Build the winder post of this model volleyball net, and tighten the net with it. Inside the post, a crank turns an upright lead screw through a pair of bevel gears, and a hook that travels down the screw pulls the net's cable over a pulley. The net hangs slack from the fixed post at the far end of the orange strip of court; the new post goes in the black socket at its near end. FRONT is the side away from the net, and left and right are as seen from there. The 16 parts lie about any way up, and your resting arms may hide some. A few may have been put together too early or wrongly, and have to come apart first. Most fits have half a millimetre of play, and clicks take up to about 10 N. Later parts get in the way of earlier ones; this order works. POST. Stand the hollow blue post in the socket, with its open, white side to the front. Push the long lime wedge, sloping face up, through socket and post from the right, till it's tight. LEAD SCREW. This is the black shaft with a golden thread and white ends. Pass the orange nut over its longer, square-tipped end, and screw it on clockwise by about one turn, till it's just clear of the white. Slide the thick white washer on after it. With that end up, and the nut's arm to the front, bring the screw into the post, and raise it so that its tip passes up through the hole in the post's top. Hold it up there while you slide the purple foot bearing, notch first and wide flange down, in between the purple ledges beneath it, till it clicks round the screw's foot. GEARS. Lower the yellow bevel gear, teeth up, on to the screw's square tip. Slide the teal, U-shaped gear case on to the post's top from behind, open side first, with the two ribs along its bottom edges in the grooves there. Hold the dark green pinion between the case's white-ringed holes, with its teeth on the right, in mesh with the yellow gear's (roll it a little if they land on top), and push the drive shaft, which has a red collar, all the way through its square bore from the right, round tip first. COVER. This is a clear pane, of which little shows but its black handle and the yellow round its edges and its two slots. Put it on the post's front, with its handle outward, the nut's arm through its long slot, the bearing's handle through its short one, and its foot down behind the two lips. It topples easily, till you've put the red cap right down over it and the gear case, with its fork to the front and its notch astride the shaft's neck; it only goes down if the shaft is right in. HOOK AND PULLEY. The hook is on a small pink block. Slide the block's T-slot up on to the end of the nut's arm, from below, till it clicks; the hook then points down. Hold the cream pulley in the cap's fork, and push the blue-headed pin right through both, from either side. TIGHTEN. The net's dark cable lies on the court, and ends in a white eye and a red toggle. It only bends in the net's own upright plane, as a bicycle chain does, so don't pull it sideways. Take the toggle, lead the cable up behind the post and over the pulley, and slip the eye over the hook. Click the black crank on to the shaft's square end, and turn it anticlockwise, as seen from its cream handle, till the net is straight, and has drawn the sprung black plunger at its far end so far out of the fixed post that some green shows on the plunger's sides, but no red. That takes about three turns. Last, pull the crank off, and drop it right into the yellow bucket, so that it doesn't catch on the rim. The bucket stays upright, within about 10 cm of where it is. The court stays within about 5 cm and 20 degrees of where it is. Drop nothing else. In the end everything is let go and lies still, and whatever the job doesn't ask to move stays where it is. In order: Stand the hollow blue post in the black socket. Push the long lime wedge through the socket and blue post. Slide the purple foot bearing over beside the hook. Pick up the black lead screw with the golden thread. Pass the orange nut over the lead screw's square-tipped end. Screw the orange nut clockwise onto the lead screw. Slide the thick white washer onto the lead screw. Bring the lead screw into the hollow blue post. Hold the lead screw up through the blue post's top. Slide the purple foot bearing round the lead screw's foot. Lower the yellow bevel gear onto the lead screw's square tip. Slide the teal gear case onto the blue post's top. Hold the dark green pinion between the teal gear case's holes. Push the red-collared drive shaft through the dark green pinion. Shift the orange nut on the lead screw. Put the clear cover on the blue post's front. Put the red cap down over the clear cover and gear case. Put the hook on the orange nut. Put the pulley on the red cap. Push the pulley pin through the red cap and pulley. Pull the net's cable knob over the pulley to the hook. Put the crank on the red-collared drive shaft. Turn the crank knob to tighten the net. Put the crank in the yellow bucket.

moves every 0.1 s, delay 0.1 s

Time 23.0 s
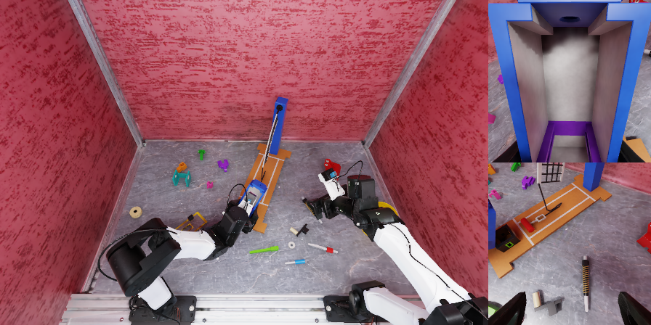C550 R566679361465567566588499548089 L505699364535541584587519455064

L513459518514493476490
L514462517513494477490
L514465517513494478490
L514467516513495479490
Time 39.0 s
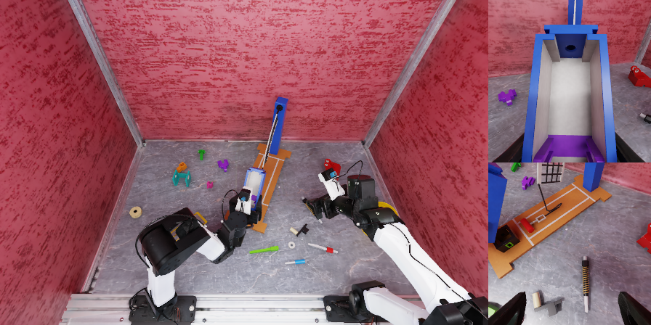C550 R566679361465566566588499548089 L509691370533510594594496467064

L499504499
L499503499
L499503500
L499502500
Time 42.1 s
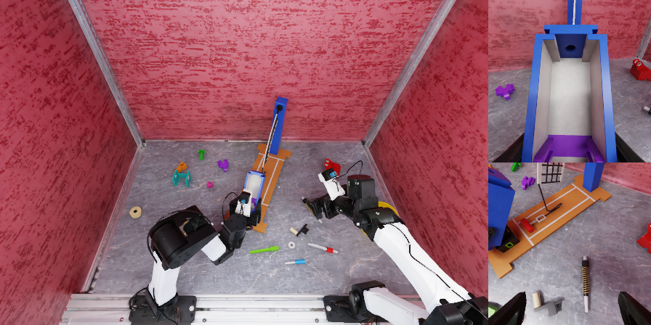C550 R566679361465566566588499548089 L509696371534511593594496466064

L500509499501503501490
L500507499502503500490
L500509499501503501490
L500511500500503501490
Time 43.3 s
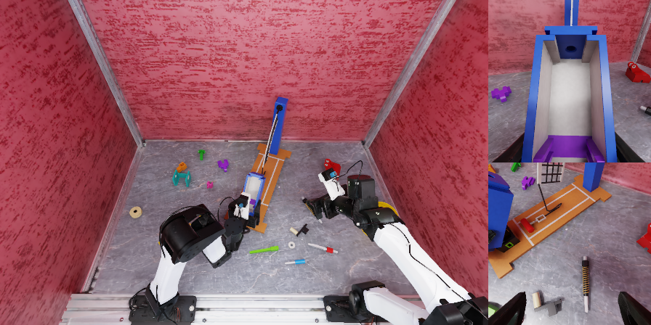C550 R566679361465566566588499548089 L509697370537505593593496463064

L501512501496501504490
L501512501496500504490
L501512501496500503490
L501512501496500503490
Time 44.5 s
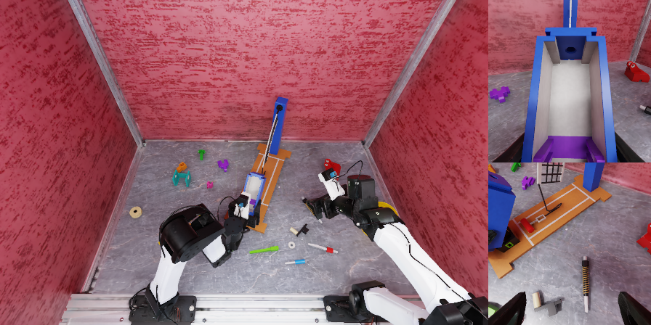C550 R566679362464566566588499548080 L509697370538505592592496462064

R484504513501499523460 L500486500498498505490
R481506514501498527460 L499476499500497507490
R478502514501496529460 L498475498502496504490
R475497515502494531479 L500473499504497501490
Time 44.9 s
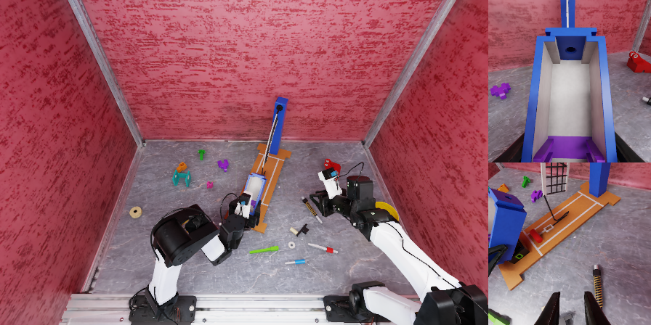C550 R562682365453559566586515548012 L509698370538513592592501462064

R474494516502493531500 L500476499505497498490
R474494515502491531500 L500477500506497497490
R474493514501490530500 L500473500507497495490
R475491514501488530500 L501471500507497494490
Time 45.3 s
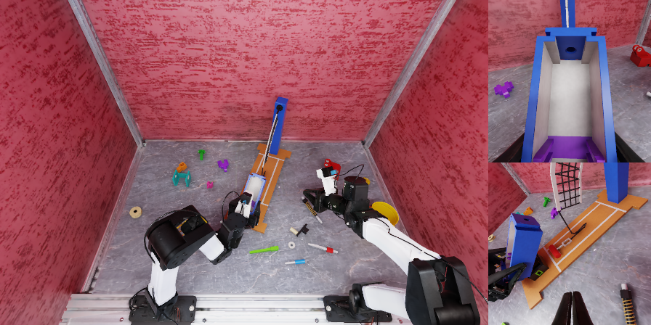C550 R555685370436545562577539551000 L508699370536517592593504463064

R474490512500486529500 L501472500507498494490
R473490510500485528500 L502478500506499495490
R473490509499483526500 L501487500504500496490
R473487510499481525500 L501494500
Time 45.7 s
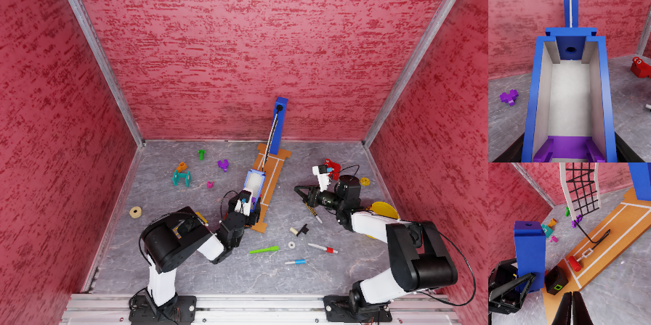C550 R548688375420529553558560555000 L508693371535511593594502465064

R474484512499480523500 L501498499
R474482513499479521500
R474485510497477518500
R473489508495475516500
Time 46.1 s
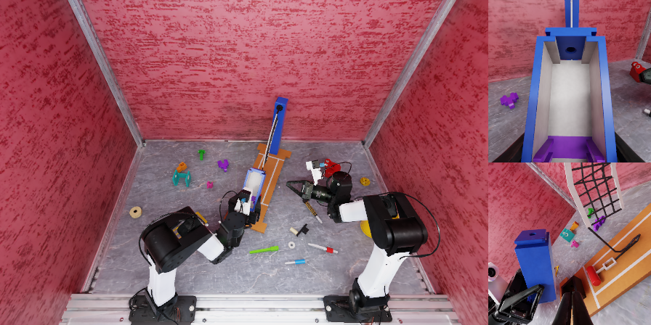C550 R540688383407510536531575558000 L508691371535508593594501465064

R471493507493473512500 L500502500
R470497506492472509500 L500502499
R468498501494477505500 L500503499
R470499497495483502500 L500503499
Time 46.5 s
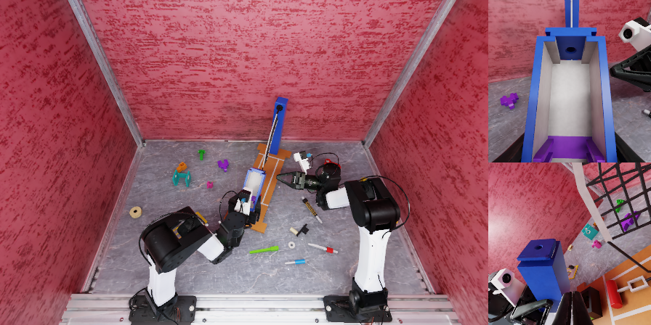C550 R531686388401501514509580559000 L508691371535508593594501465064

R473501494496489500500 L500503500
R478502497497492500500 L500502500
R483507500496495499500 L500502500
R489511501495497499500 L500502500
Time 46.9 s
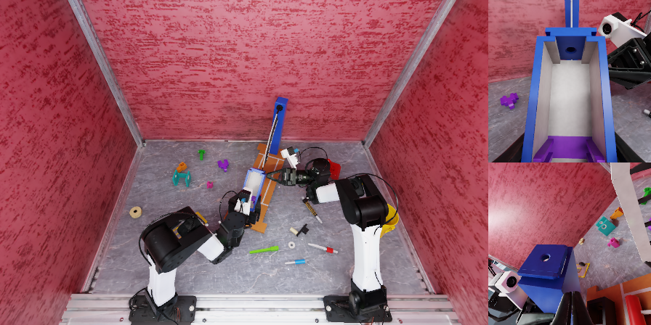C550 R522684387400499501500579561000 L508691371535508593594501465064

R492510501495498499500 L500502500
R492509501496499499500 L500502500
R491508501497500499500 L499502500
R490508501497500499500 L500502500
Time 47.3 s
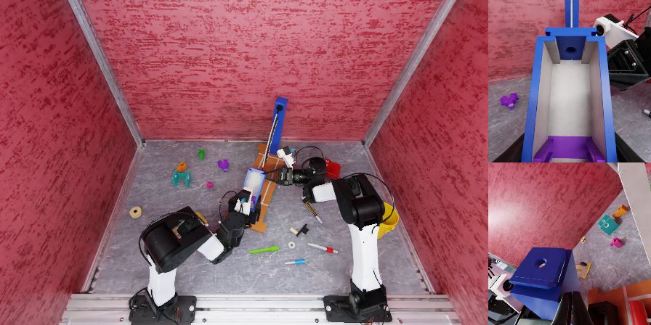C550 R519684387400499499499580560000 L508691371535508593594501465064

R490508502 L500502499
R492507504 L500502499
R495507504 L500502500
R497508503 L500502500
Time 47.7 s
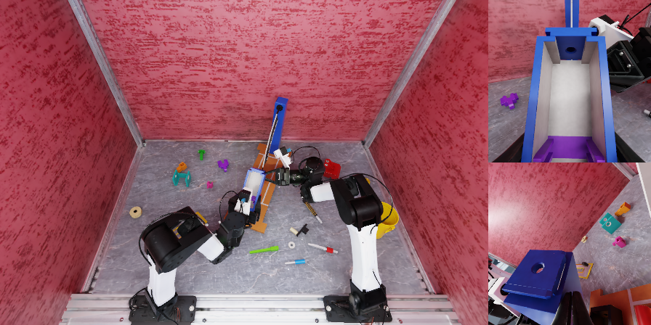C550 R517684386400500498498581559000 L508691371535508593594501465064

R498508503 L500502499
R498508503 L500503499
R498508503 L500502500
R499507502 L499502500
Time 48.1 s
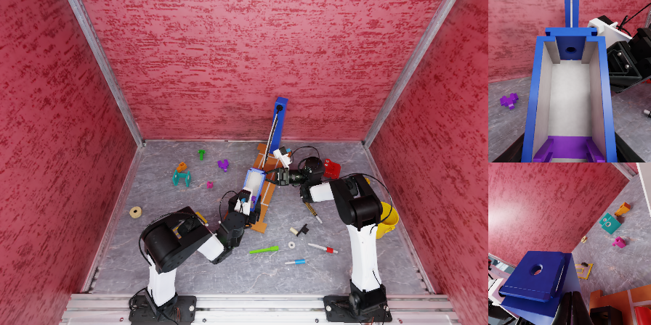C550 R516685387400500498499581559000 L508691371535508593594501465064

R500505502 L499502500
R500502501 L500502500
hold
hold
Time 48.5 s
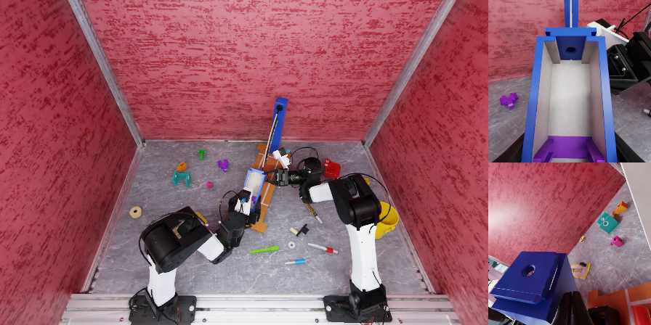C550 R516686387400500499500582558000 L508691371535508593594501465064

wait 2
R500495498508500496500 L499496498
R500490496515500494500 L499492497499500499490
R499482494521500492500 L499491498498500499490
R498470491526499492500 L500489498
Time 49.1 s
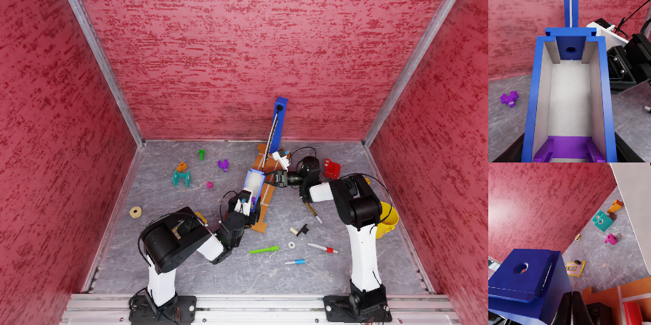C550 R516688387400505500504577563000 L508692370535511593594502465064

R498468490528499492500 L501491499498500498490
R498473490527499491500 L501494500
R498476488527499491500 L500498501497499500490
R496474485528498491500 L499500502496499501490
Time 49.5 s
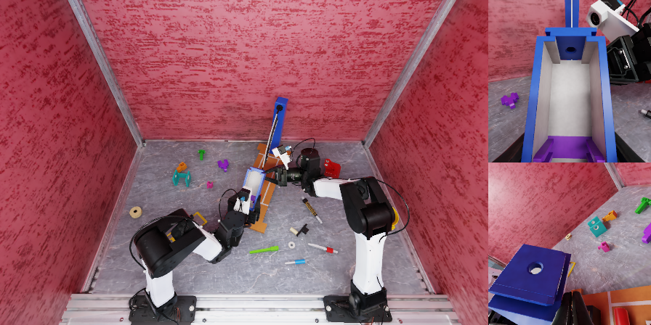C550 R516683387401514504512562578000 L508689370535510593593500464064

R494470481529496492500 L499501503496499502490
R491466478530494493500 L500502503495499502490
R489464474530492493500 L500503503495499503490
R487463471528491494500 L500506503494499504490
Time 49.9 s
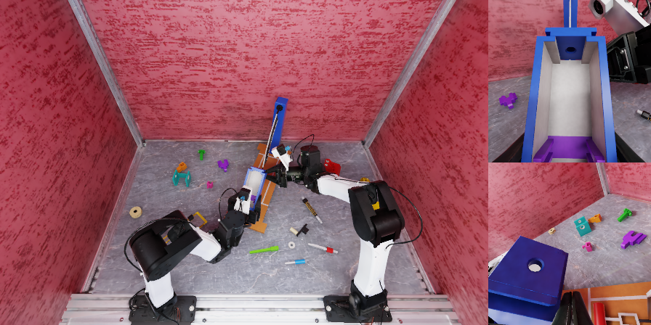C550 R517682387405527515525537590000 L508687369537511592593499463064

R486464470522489497500 L500507504495499504490
R484464467520487499500 L500509505495498504490
R482465464518486501500 L499511505495498505490
R480464461517485501500 L499512505495498505490
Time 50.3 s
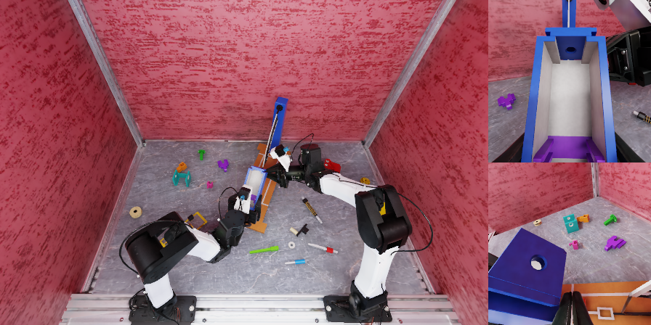C550 R518681388409534522530519593000 L509686369537511592593498463064

R479463458515484503500 L498512505496498505490
R477464455514483503500 L497513504495498505490
R476464452514482503500 L497514504495498506490
R475466452510481505500 L497514504495498506490
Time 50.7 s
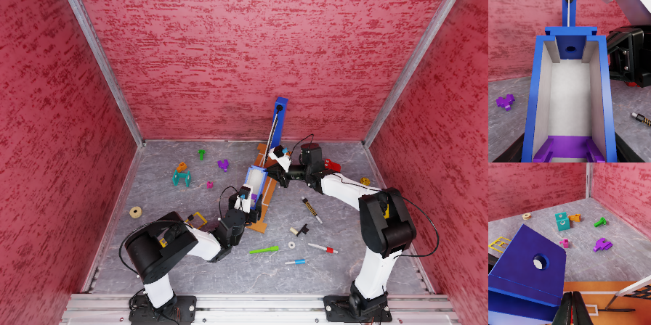C550 R519679389412537531534503594000 L509685369538510592593497463064

R475467452507480506500 L497515504495498506490
R474470452503479508500 L497514504495498506490
R474472453501479508500 L497513504496498506490
R474472453500480509500 L497513504496498506490
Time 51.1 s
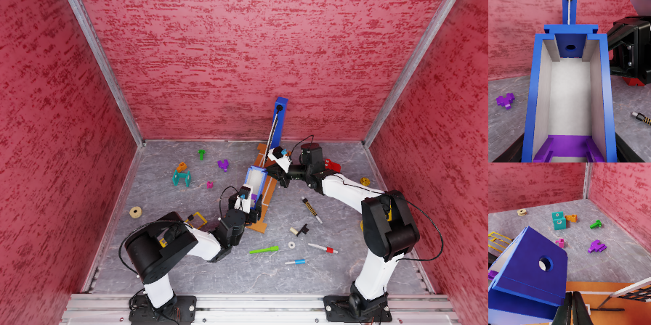C550 R519678389413538533534496594000 L509686369537511592593497463064

R475471453500480509500 L497512504496498505490
R475471453500480509500 L498511504496498505490
R475471453500480509500 L498511504497498505490
R475471453500480509500 L498510504497498505490
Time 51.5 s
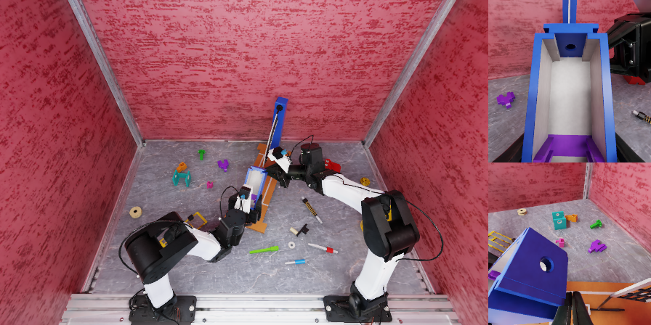C550 R519678388413538532534496594000 L509687369537512592593497463064

R475471453500480509500 L498510504497498505490
R475471453500480509500 L498510504497498505490
R475471453500480509500 L498510504497498504490
R475471454500480509500 L498509504497498504490
R475471454499480509500 L498509504497498504490
R475472454499480509500 L498509504497498504490
R475471454499480509500 L498509504497498504490
R475471454499480509500 L498509504497499504490
R475471454499480509500 L498509504497499504490
R475471454499480509500 L498508504497499504490
R475471454499480509500 L498508504497499504490
R476471454499480509500 L498508504497498504490
R476471454499480509500 L498508504498498504490
R475471454500480509500 L498508504498499504490
R475471454500480509500 L498508504498499504490
R476471454499480509500 L498508504498499504490
R500500500500500500500 L500500500500500500490
hold
R498498498
R498497497
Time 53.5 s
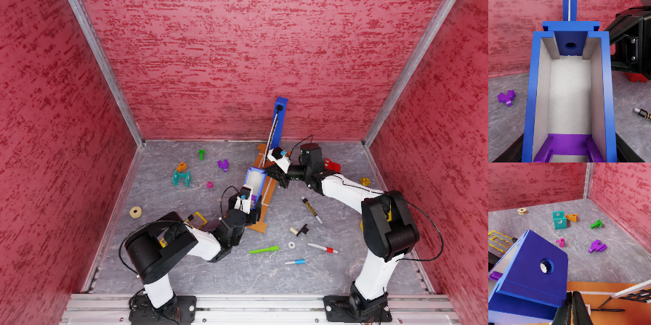C550 R519678388414538532533495594000 L509688369537514592593498463064

R498497497 L500498500
R497496497 L500498501
R497496497 L500498501
R498498497493497505508 L499499503501499500508
R498499497487496509500 L497500506501498501500
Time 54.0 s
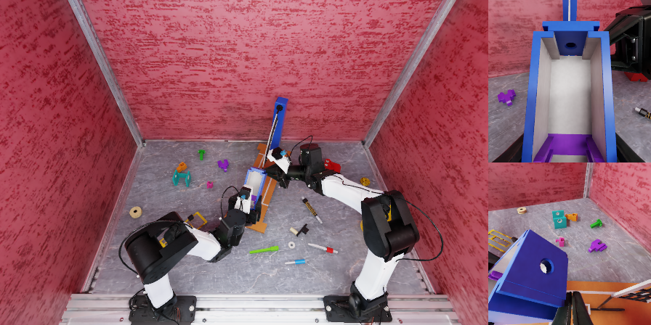C550 R519679388414539532533496594000 L509688369537514592593498463064

R497501496481495512500 L497500506
R497502494477494514500 L499500505
R496500492476493515500 L500498504
R496499492475493516500 L500496503
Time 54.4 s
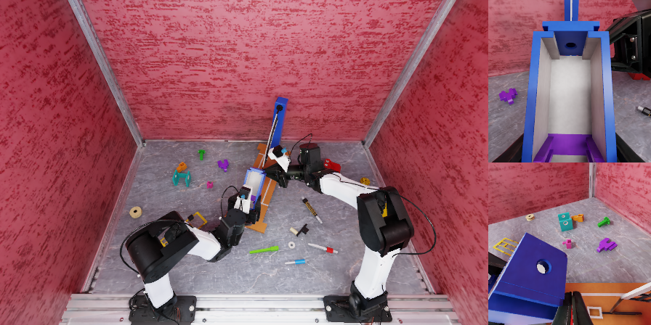C550 R518681388409535523530516594000 L508689369536515592593499464064

R497498492475493516500 L500495503
R497497493476493516500 L500495503
R497495494476493516500 L500495503
R497494494477493517500 L501496503
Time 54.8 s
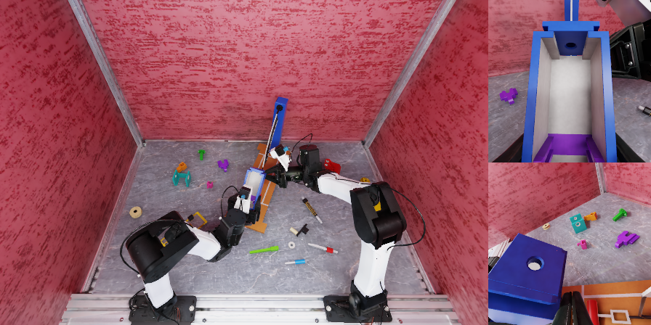C550 R517683387405528514524539589000 L508689369535515592593499464064

R498493494477493517500 L501496502
R499494495477494516500 L500497501
R501497494477494515500
R503499495477494514500
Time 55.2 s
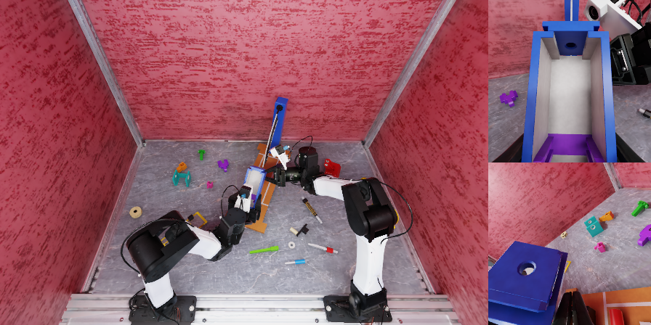C550 R514683386401514503511563577000 L508688370535514593593499464064

R503495494488496509500
R502489493499497504500
R503483492509498500500
R502481493513499498500
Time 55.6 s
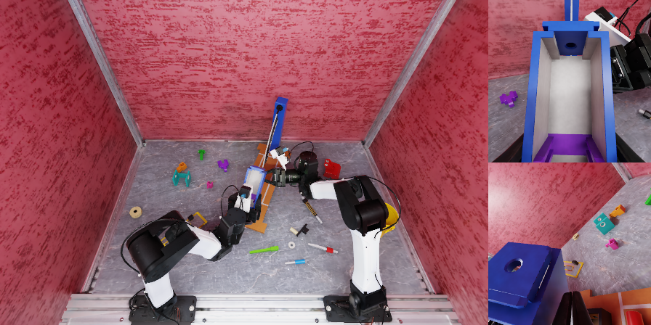C550 R514685386400508499505572570000 L508688370535514593593499464064

R503477493516500496500
R503475494518500496500
R502477494519501496500
R501479494519501496500 L499502500
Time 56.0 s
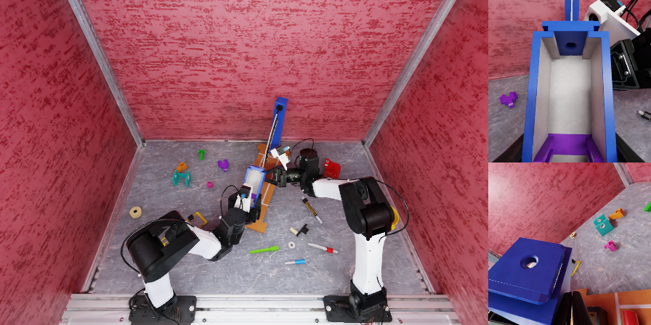C550 R514682385401513500508562578000 L508687370535512593593498464064

R499478492519500495500 L499504500
R498476490520499495500 L499505500
R497473488521498496500 L499505500
R495472486521497497500 L499506499
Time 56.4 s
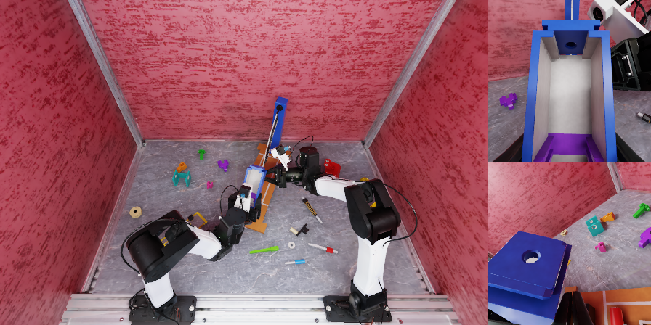C550 R515681384402519505515550585000 L508687370535512593593498465064

R494471485521496497500 L499506499
R495473485520496497500 L500505499
R496476487516496498500 L500505499
R496477486515497498500 L500504499
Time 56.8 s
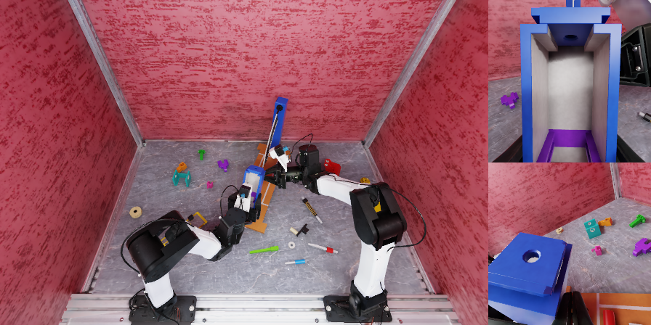C550 R514679383403523508516536592000 L508687370535512593594499465064

R495476486516497498500 L501503499
R495475485514496499500 L500503499
R495475484514496499500 L501502499
R496477485514497499500 L501502499
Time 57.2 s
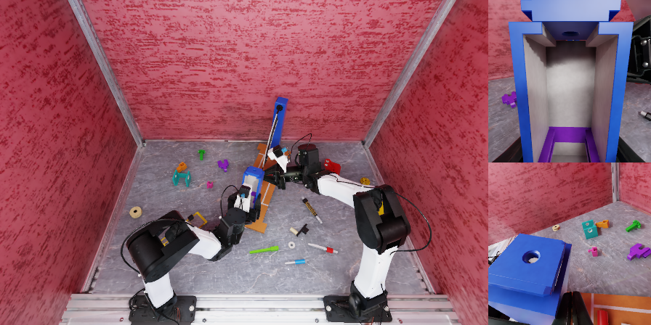C550 R514677382404526510517527595000 L508687370534513593594499466064

R497479486512497499500 L501502499
R497480487509496501500 L501502499
R497481487507496502500 L501501499
R497482488505496502500
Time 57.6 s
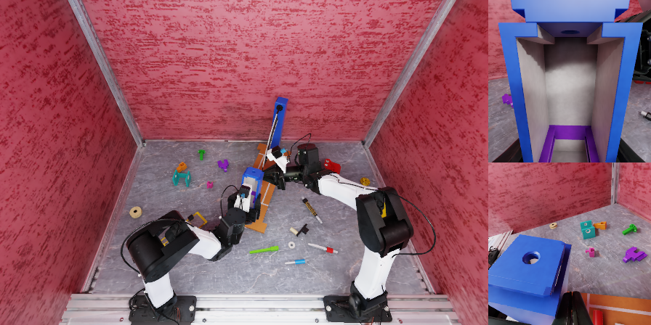C550 R513676381405528512518520596000 L508687370534513593594499466064

R498482488505496502500
R497482488505496502500
R498483489504497503500
R499489492502498502500
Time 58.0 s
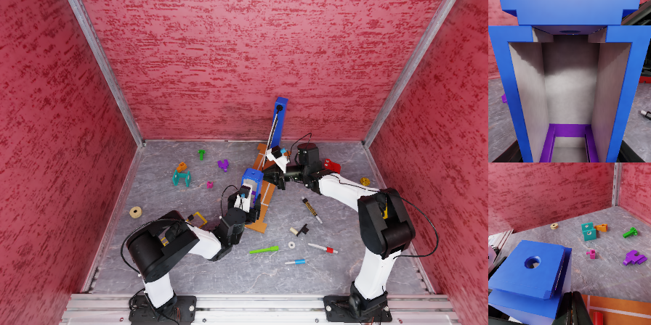C550 R513673380404527511516517597000 L508688370534514593594499465064

R501497496
R501503500
R501504500
R501504501 L500498500
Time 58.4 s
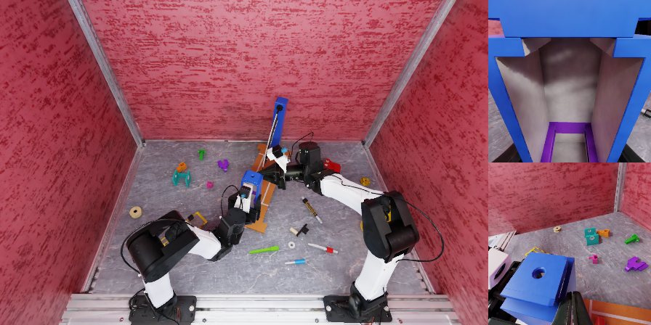C550 R512671378404526510515515598000 L508688370535514593594499465064

R501503501 L500498500
R501503501 L500497501
R500503501 L500498500
R500503501 L500498500
R500503501 L500498500
R500503501 L500498500
R500503501 L500498500
R500502499502500499500
R499501497504500498500
R499500496507500497500
R498499495509500496500 L500498501
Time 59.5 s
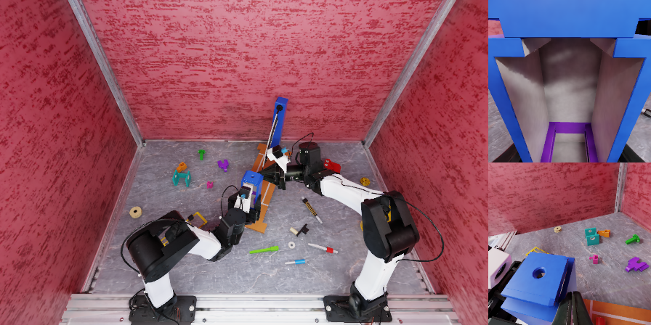C550 R512671378404526510514514598000 L508689370535514592593500464064

R498499495508501496500 L500498501
R498498495505501497500 L500497501
R499499498503501497500 L500497501
R501499501502501498500 L500497501
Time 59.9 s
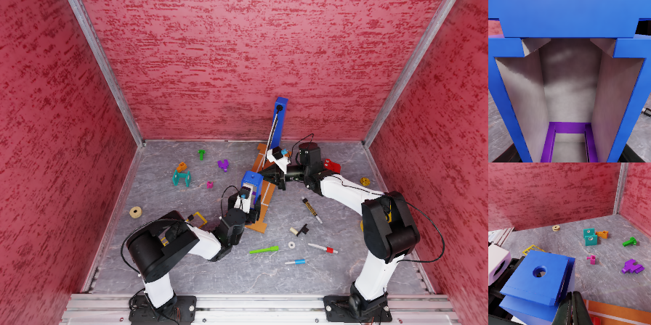C550 R513671378404526511514509599000 L508689370535514592593500464064

R502498503502501498500 L500497501
R503498506502501498500 L500497501
R504498507501502498500 L500497501
R503498507 L500497501
